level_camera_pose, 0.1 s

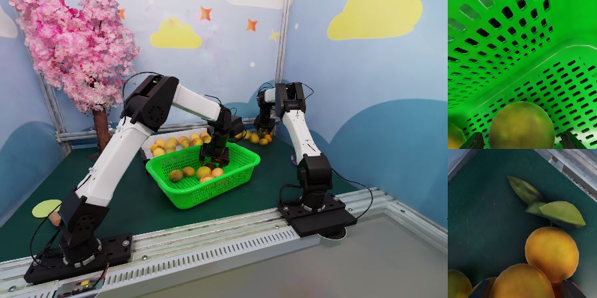R 230 379 1103, 11 88 47, 86 15 -49, 57. L -51 392 723, -24 90 37, 97 23 8, 68. Camera 432, 0 40 91, 100 0 0
R558595526511588547586515451057 L487598431476590537597523508068

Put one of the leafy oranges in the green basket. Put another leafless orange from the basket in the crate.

R557595526510588547587515453047 L487600431476590537597523507057
